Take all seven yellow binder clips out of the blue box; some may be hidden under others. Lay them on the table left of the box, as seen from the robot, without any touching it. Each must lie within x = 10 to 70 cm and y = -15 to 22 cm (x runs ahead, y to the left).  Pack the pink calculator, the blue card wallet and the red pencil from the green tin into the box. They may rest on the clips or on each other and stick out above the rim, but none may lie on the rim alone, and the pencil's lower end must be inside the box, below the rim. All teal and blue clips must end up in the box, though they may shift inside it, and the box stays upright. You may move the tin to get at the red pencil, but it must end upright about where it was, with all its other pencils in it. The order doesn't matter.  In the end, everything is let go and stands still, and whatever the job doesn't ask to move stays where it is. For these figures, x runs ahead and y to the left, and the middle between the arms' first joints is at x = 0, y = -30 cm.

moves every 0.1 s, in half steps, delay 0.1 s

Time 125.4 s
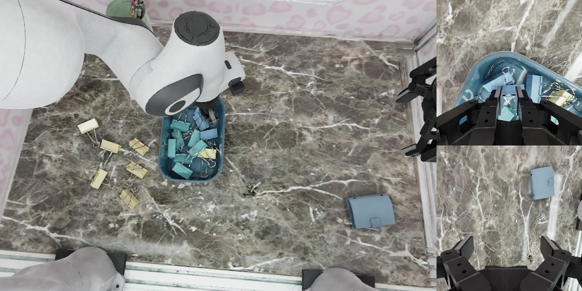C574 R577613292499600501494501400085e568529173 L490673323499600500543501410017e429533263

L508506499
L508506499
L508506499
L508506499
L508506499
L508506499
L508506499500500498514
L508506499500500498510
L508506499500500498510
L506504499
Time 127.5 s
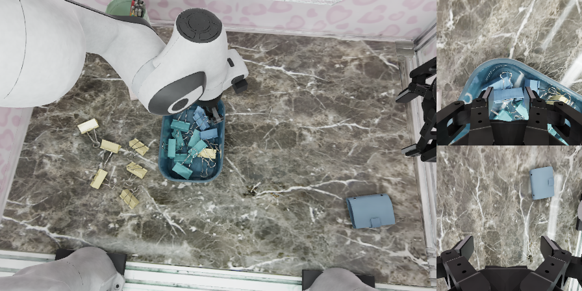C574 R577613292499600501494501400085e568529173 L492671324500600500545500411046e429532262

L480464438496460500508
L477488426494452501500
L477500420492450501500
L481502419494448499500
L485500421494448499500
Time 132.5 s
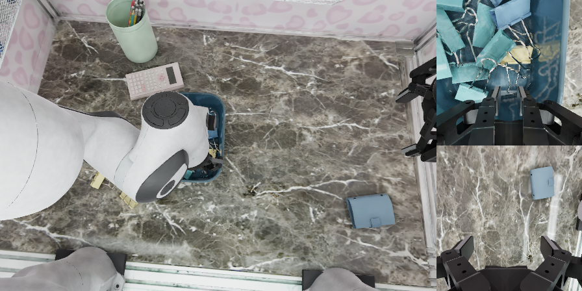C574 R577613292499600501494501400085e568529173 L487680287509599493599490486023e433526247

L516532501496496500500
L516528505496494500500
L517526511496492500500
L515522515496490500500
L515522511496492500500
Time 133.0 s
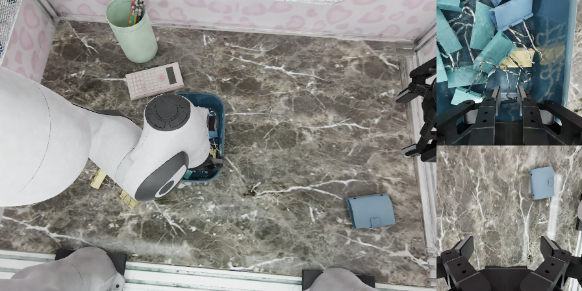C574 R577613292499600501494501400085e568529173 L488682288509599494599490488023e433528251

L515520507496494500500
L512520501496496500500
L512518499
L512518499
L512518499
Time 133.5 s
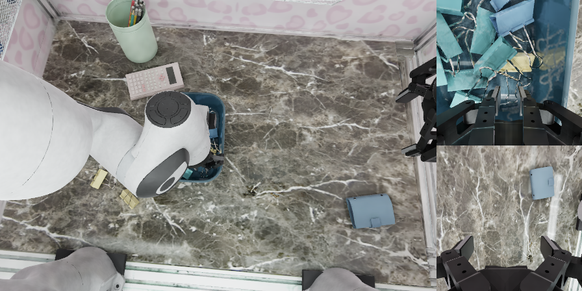C574 R577613292499600501494501400085e568529173 L488682289509599494599490490023e434528252

L512518499
L510514499
L506508499
hold
hold
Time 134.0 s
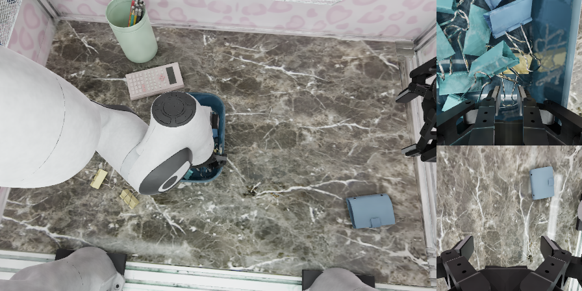C574 R577613292499600501494501400085e568529173 L490685289509599492599490491023e434530255

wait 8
L496502498
L496502496
L496502496498500500477
L496502496498500500477
L496502496498500500478
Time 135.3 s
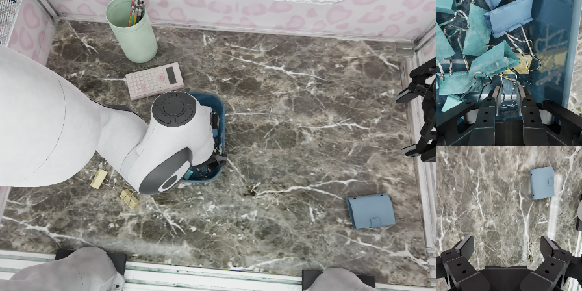C574 R577613292499600501494501400085e568529173 L490685289509599492599490491018e434530255

L496502496500500500485
L496502496500500500485
L496502496500500500485
L496502496
L496502496
L496502496
L496502496
L495494490491500495490
L494486482485500487490
L492478483476500478490
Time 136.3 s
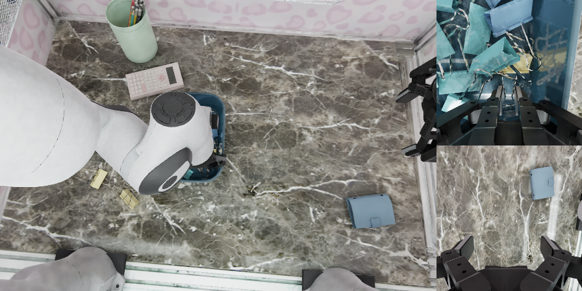C574 R577613292499600501494501400085e568529173 L490685288510599491599489492015e433530256

L493470489471502472490
L494466499467504469490
L500462502465504465490
L508460503462502461490
L519456506462502457490
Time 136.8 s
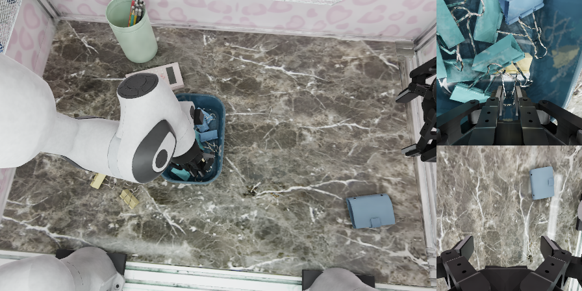C574 R577613292499600501494501400085e568529173 L485681285524593473596473496015e421530258

L523454508464500459490
L525452508468500461490
L527438508477500470490e464502497
L527424508484500475490e491482465
L523416506490502483490
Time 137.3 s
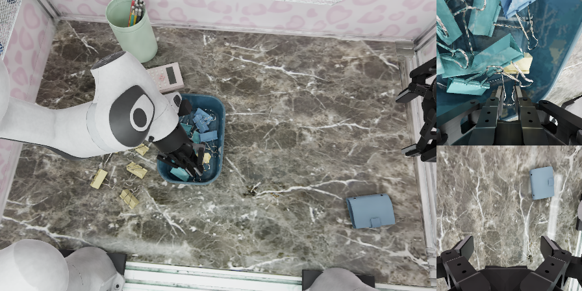C574 R577613292499600501494501400085e568529173 L485674285542579455589455504015e407533262

L513414507495504488490
L501438508500504496490
L493462509
L493480507504504504490
L496486504504504502490
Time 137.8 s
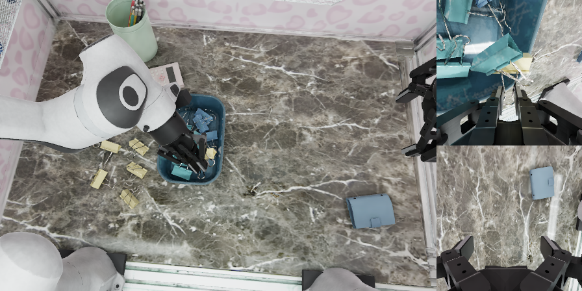C574 R577613292499600501494501400085e568529173 L488664285548573451586449508015e406530256

L498488504
L495490507
L493494509
L493498509
L496500504
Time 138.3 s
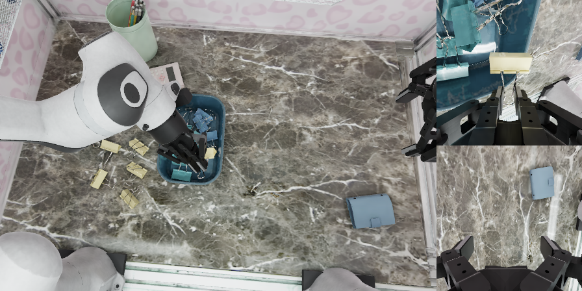C574 R577613292499600501494501400085e568529173 L488662285547574452586449506015e410528253

hold
hold
hold
hold
hold
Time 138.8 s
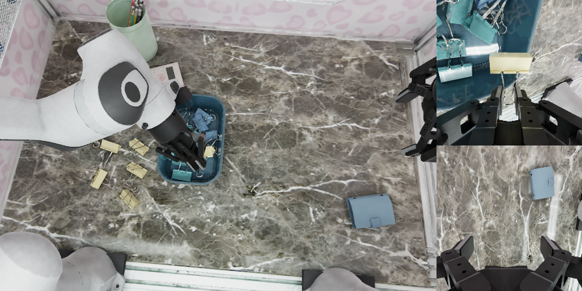C574 R577613292499600501494501400085e568529173 L487662286546575452587450505015e412527252

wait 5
L490488505502512502490
L477474514505524506490
L460458526511536511490
L443450539516546519490
L428454547520550524490
L418464548523552528490e600478431
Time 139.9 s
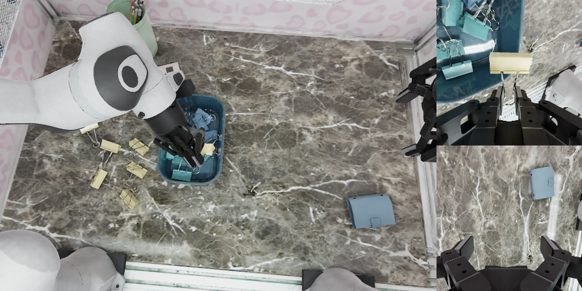C574 R577613292499600501494501400085e568529173 L485656287539575447585449490015e413526249

L408480553525552528490e555488463
L399494557525554530490
L397502564522552526490
L402506565518548520490
L432504548509534513490
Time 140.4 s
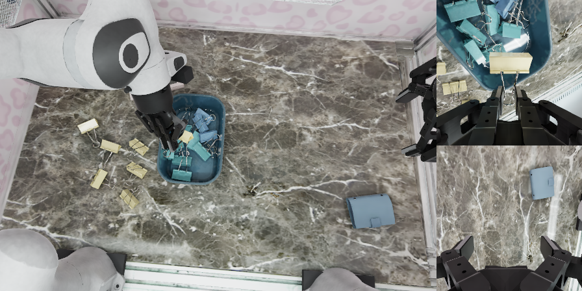C574 R577613292499600501494501400085e568529173 L469654296510586451583466456015e420524245

L440508546509534509490
L438510550509538509490e471512535
L452508543507532509490
L444508549509534511490
L437508554511538513490
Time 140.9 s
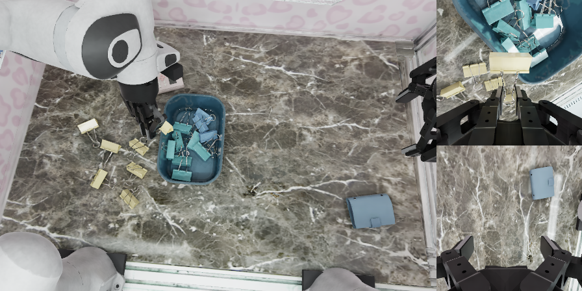C574 R577613292499600501494501400085e568529173 L457656304494590456573474437015e416525248

L448506547509532509490
L443506553509534509490
L435510560511538511490
L449508553511530509490
L447510557513532509490
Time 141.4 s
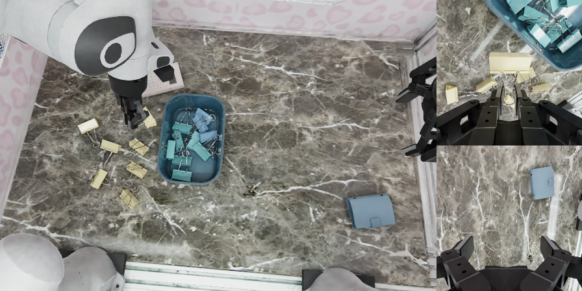C574 R577613292499600501494501400085e568529173 L445657311478591464559483421015e415526250

L440512564515538511490
L451512555513532509490
L447514555513534511490
L439516560515538511490
L452516551513532509490
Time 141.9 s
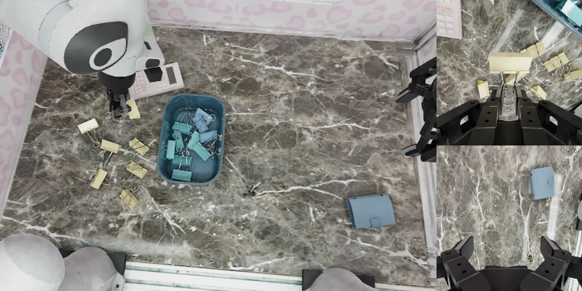C574 R577613292499600501494501400085e568529173 L435658319467591475543491410015e413526251

L446518551513534509490
L439518554515540511490
L450516547513532509490e499502506
L444518547513534509490
L437516554515540513490
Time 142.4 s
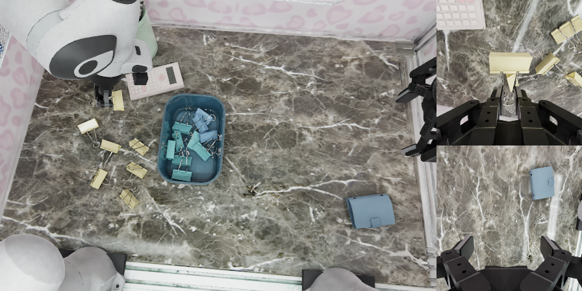C574 R577613292499600501494501400085e568529173 L424660327458590489524499403015e412527252

L450510547513534511490
L448516547513536511490
L444522551515542513490
L444538551513538511490
L454550542511528505490
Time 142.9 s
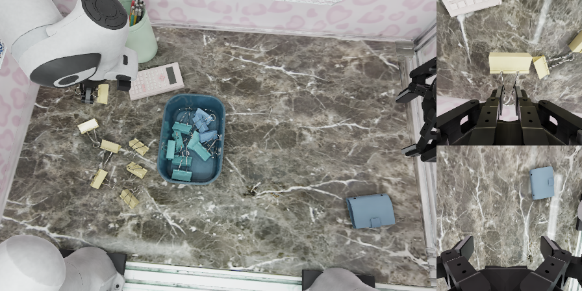C574 R577613292499600501494501400085e568529173 L412663335450586506500507400015e409528253

L467554535508518501490
L479550532508512499490
L489544531508506499490
L497536532508504499490
L499528534508502499490
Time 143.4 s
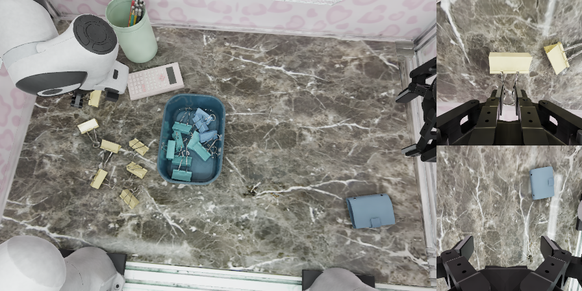C574 R577613292499600501494501400085e568529173 L405671337449585512489507401015e403531258

L499524532508500499490
L497522530510500501490
L497520530510500501490
L497522528508498501490
L497520528508498501490
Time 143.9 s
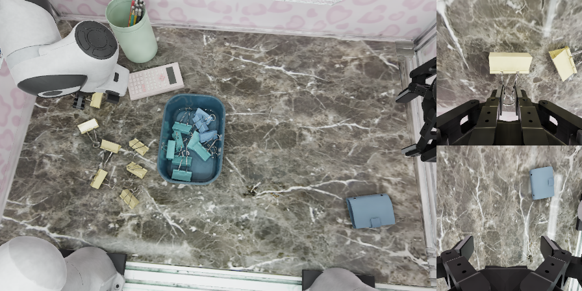C574 R577613292499600501494501400085e568529173 L404675338450586513488508401015e400534261

L497514528508498501490
L498508526508500501490
L498504526508500503490
L498502526508500503490
L498500526508500503490
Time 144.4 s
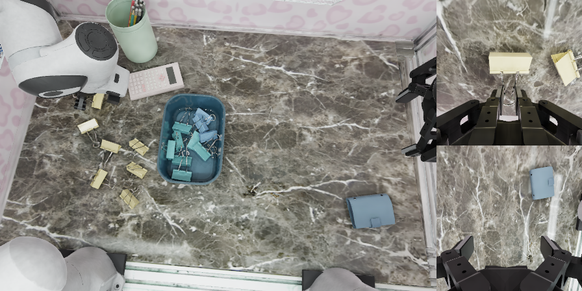C574 R577613292499600501494501400085e568529173 L404677339450586513488508401015e398535263

L500502522506498501490e505506512
L499502514
L501502508
hold
hold
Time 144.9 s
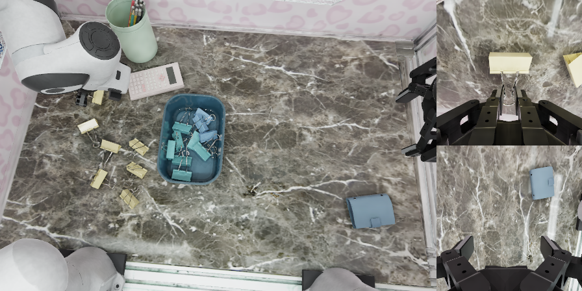C574 R577613292499600501494501400085e568529173 L404677342449585515489511401015e399536265

hold
hold
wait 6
L500498498500500500514
L500498498500500500514
L500498498500500500514
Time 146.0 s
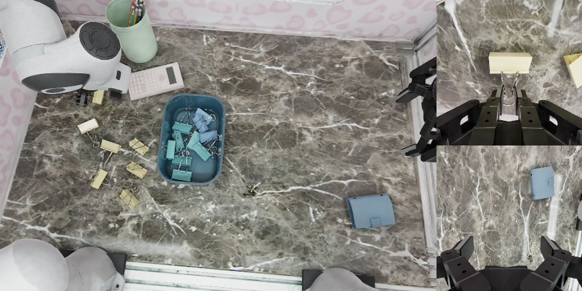C574 R577613292499600501494501400085e568529173 L404678342449585515489511401018e399536265

L500498498500500500507
hold
hold
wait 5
L510462495
L520428494
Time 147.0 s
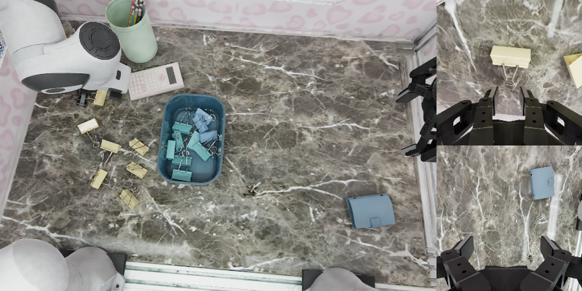C574 R577613292499600501494501400085e568529173 L404677342450585515489511401029e400535264

L530402497500510504500
L534388501501520508500
L530402499501534514500
L524424498502542518500
L522444498500546518500
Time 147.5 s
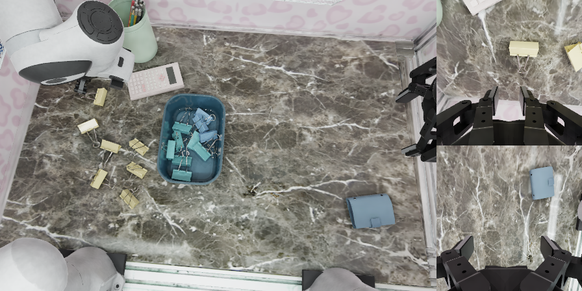C574 R577613292499600501494501400085e568529173 L411662346450584522480514403029e408529255

L520456502500550518500
L521458510500552520500
L523458514502552520500
L526458518502552522500
L526456518502554522500
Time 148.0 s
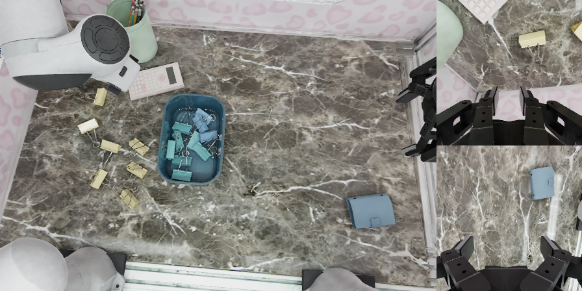C574 R577613292499600501494501400085e568529173 L416654349451578539451513414029e416525247

L526456520502554522500
L526454520502554522500
L524456520502552522500
L522458522502552522500
L518464526502552524500
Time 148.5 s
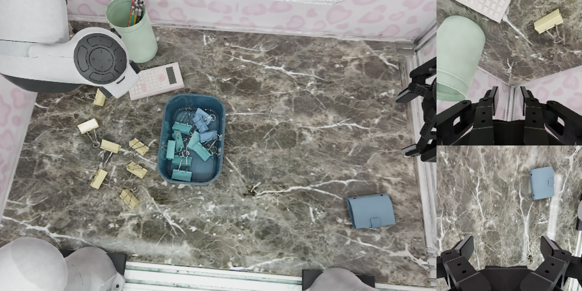C574 R577613292499600501494501400085e568529173 L423647354460572556425509435029e420523243

L517468531502552524500
L515474551502538518500
L514478567501524512500
L513484575499514506500
L515494575498510504500
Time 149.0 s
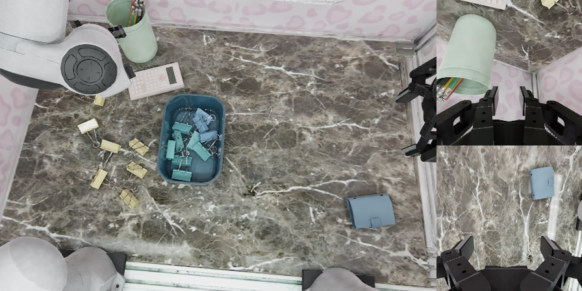C574 R577613292499600501494501400085e568529173 L426641360467567567411502454029e421523241

L511508559496506502500
L511518553496504500500
L510520547
L510518545
L510516543
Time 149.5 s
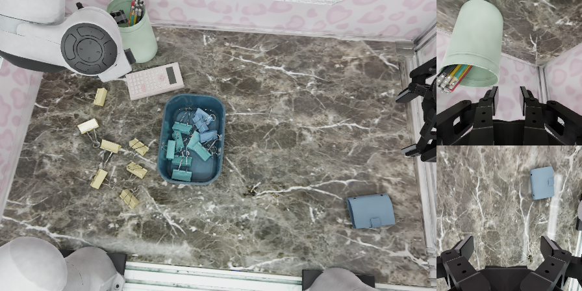C574 R577613292499600501494501400085e568529173 L427639367468566568410501456029e416525246

L510514543
L508514541
L508514541e476518542
L505514538e478518540
L505514532
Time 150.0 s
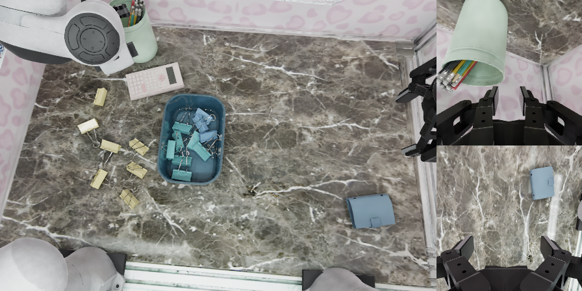C574 R577613292499600501494501400085e568529173 L428639372469566568410502457029e413526250

L504514524
L502514520
L502514518
L501512516
L503510514
